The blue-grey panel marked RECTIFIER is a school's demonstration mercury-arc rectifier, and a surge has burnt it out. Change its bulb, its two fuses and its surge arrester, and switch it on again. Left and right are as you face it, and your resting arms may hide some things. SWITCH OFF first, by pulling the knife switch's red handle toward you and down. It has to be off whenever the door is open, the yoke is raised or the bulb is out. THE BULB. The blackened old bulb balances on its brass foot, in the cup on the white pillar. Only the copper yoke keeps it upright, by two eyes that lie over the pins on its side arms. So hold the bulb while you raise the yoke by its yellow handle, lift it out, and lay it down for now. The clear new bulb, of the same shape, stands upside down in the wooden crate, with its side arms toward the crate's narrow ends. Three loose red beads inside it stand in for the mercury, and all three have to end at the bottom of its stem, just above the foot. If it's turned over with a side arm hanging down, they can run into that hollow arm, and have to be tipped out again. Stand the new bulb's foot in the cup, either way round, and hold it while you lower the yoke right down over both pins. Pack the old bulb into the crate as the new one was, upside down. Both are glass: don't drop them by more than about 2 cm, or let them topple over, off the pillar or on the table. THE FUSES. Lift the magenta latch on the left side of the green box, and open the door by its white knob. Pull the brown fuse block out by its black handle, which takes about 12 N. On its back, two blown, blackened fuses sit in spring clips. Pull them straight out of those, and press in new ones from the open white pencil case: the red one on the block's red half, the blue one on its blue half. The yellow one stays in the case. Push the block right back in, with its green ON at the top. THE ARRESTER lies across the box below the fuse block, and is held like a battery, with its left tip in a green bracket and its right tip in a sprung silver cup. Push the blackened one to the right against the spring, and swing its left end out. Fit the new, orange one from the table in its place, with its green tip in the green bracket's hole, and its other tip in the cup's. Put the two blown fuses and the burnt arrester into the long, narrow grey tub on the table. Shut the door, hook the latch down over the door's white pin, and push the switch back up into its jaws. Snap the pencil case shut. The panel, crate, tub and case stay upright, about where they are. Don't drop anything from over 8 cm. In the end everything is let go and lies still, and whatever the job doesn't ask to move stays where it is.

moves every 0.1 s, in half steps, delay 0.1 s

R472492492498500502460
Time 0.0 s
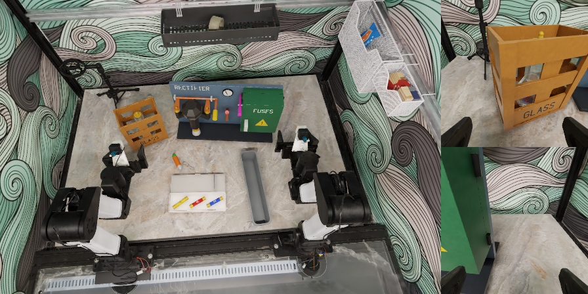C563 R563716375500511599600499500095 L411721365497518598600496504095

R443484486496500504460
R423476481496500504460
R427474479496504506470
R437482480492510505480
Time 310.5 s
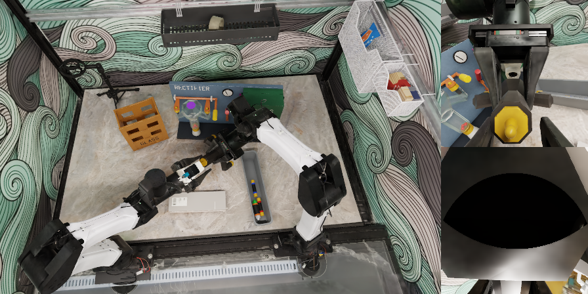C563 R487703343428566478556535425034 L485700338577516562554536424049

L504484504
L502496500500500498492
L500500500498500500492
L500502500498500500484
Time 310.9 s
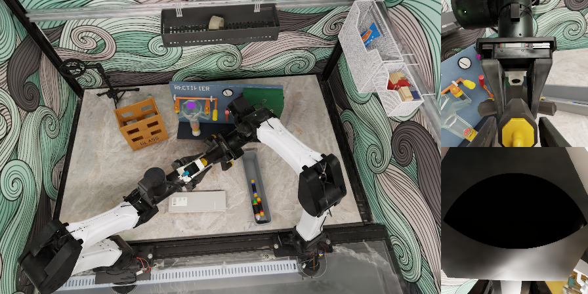C563 R487703343428566478556535425034 L485697339577513562554536424044

L500502500498500500484
L500502500498500500484
L500502500498500500484
L500502500498500500492
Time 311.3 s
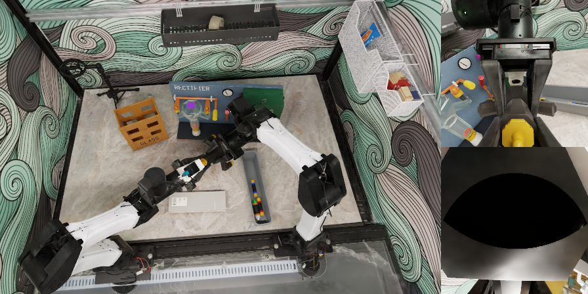C563 R487703343428566478556535425034 L485697339577513562554536424034

L500502500498500500492
L500502500498500500492
hold
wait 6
R500502500500500500514
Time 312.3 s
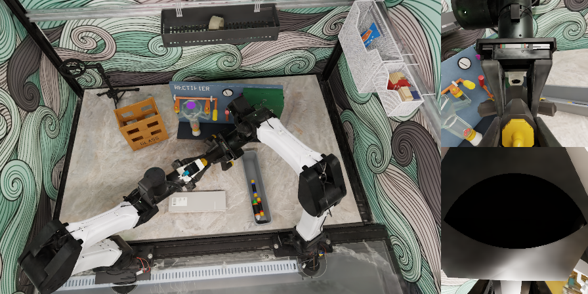C563 R487703343429566478556535425034 L485697339577513562555536424034

R500500500500500500512
R500502500500500500509
R500504500 L500486502508500499490
R500506500 L500480502510500497490
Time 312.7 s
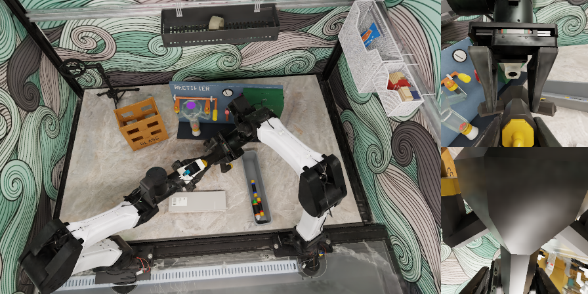C563 R487703343428566478556536425045 L485700339577518562554533423034

R500506500 L500480502510500497490
R500506500 L500480502510500497490
R500506500 L500480500510500497490
R522488507 L500482500508500497490
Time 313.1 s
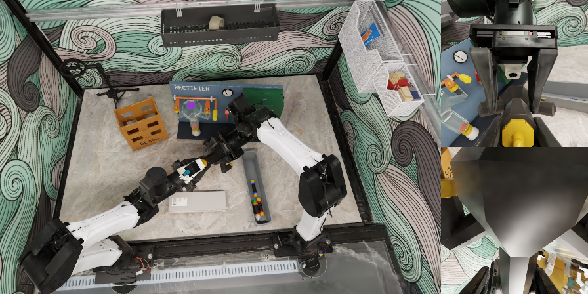C563 R487703343428566478556536425045 L485699339577517562554534423034

R543468515 L500488500506500498490
R541470511 L500494500
R552472501500498496500
R557480486501490492500
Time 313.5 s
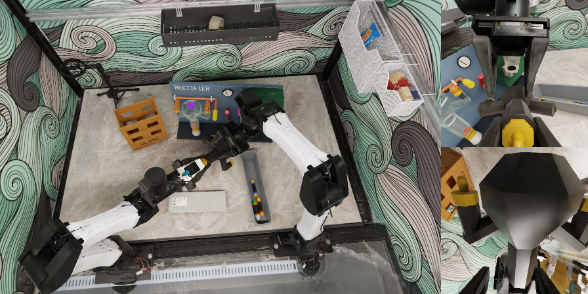C563 R492698347428567482554538425045 L485698339577514562555536424034

R570484475511482487500
R580486469521476481500
R587502460528472476500 L480496501490492499490
R589508456532468472500 L460490501482482499490
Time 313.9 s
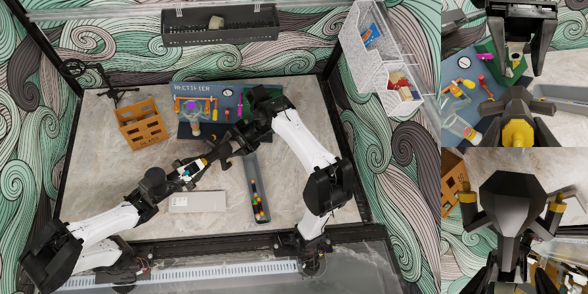C563 R501695346432571482561541432045 L485697339577514562555536425034

R591516456534468468500 L444488502474474498490
R595524456532466466500 L436492504468468498490
R570524467520476473500 L433506510462464499490
R543522479507484482500 L433512512458464501490
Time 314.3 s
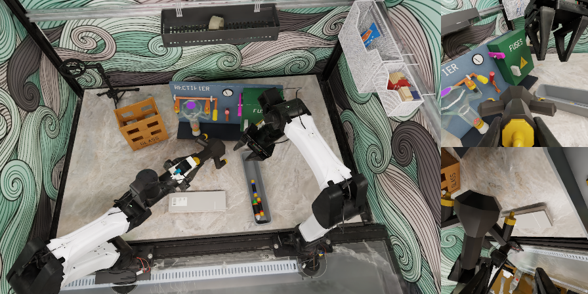C563 R513694341443581489574545451045 L479692338571515569563530428034

R523522485499490488500 L431512511456464501490
R515520487495494492500 L429512509458462501490
R513518489492498493500 L429510505458462501490
R511518489492500493500 L430510503458464499490
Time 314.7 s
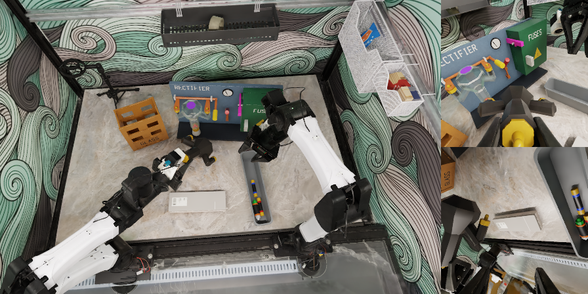C563 R516695340447584490578545457045 L470689339560524576574519436034

R509514491492500495500 L427504509458464499490
R504510494494500496500 L427498513460464497490
R502506498 L431488517460466495490
R500504500 L435480520462468493490
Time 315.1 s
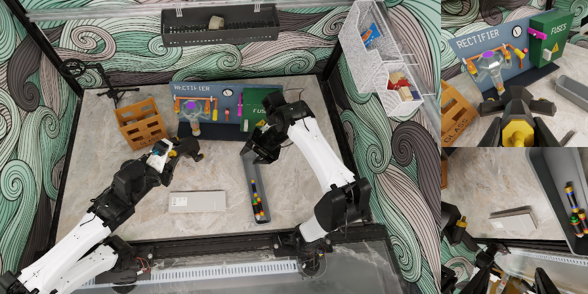C563 R518696338449585488580542456045 L460685342548534581584509446034

L438474526462470493490
L444474530460472491490
L463496518466480494490
L465496516466482494490
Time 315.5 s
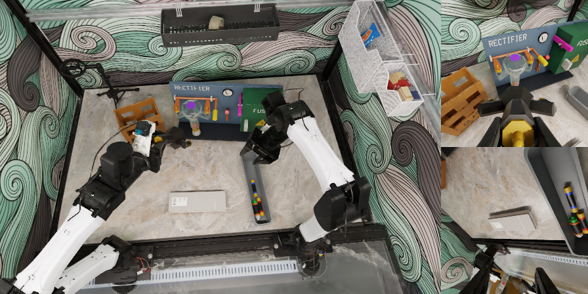C563 R518697339449585487580541456045 L451675348536541584592500461034

L463492518464482492490
L467494516468484494490
L463480520471482490490
L463480518469482490490
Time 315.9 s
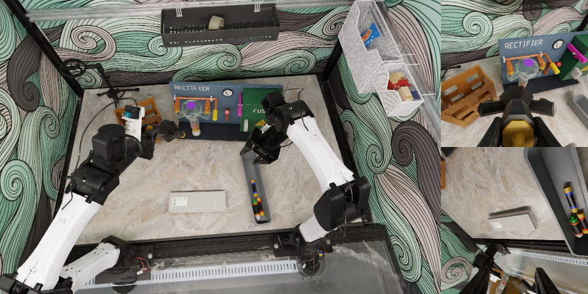C563 R518697339449585487580541456045 L446670353530547583595493470034

L469490516470484492490
L465486518471482490490
L463488516467480488490
L467494512469482490490
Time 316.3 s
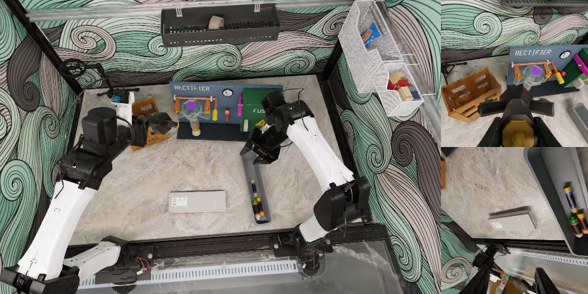C563 R518697339449585487580541456045 L441662358525551582597487478034

L465488516469482490490
L461490513465480488490
L467498512469484490490
L465496514469480490490
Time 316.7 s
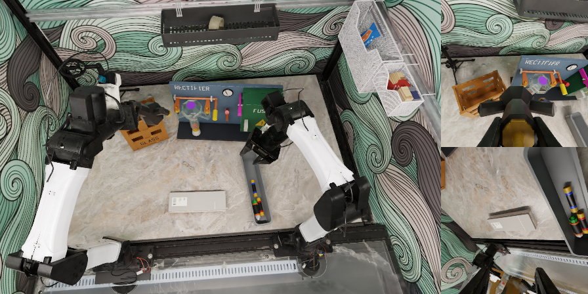C563 R518697339449585487580541456045 L435654364520556581598481489034

L463496510463480488490
L469502508467484490490
L463512512469480488490
L459528507465476488490
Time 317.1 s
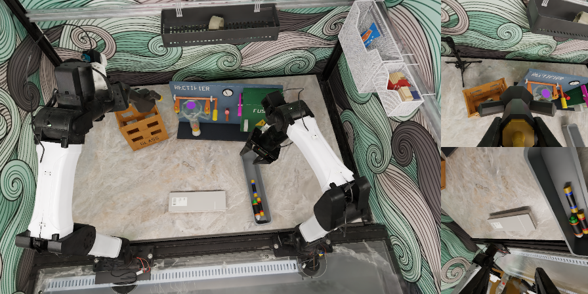C563 R518697339449585487580541456045 L429646370515559579597477499034

L455534521467470484490
L450542531469468484490
L450570531473466484490
L448582533477464484490
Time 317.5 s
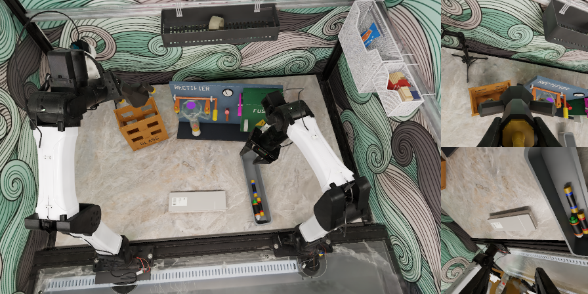C563 R518697339449585487580541456045 L423645376510563577595471512034

L450588535483462485490
L453572537491464487490
L460550533499468490490
L471522520503476492490
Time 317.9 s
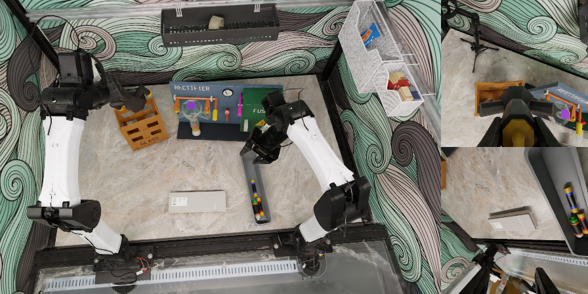C563 R518697339449585487580541456045 L417658382502570572590468528034

L477510509502484494490
L488512501498490498490
L494524500492494501490
L496532498486494503490
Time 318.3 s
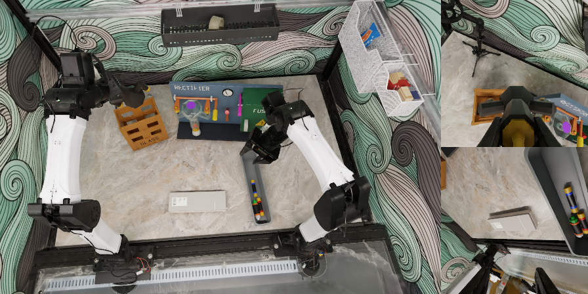C563 R518697339449585487580541456045 L415659385500567574588465532034

L496540500482496503490
L494540500482496503490
L498544498480498503490
L498546494480498503490
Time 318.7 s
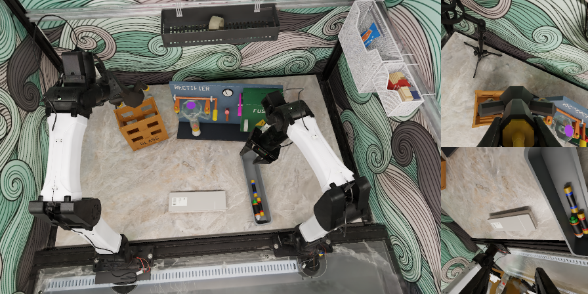C563 R518697339449585487580541456045 L415660386499568574588466533034

L498542494480498505490
L500542494480498505490
L500546496478498507490
L500546494478500507490
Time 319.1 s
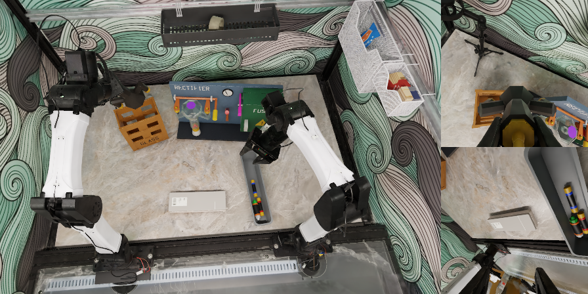C563 R518697339449585487580541456045 L415662387498569572588467534034

L499542492480500505490
L497536488482498505490
L497530486484498503490
L497530486484498503490
